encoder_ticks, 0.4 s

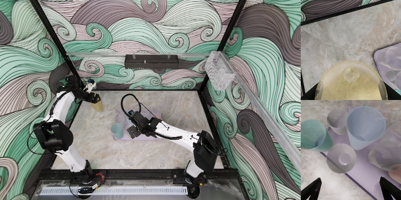R joints 56 91 71 -36 9 14, 253 21 162, 46 37 -81, 63 -77 1, 96. L joints 10 103 100 -56 15 22, 451 331 224, 53 -18 -83, -30 -95 1, 83. Camera -130 -64 879, 65 0 -76, 0 -100 0
2688,3087,2856,1644,2154,2203,96,2162,3223,3187,1410,2217,2296,83

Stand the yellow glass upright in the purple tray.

2657,3021,2787,1637,2129,2177,97,2096,3115,3150,1355,2194,2269,72
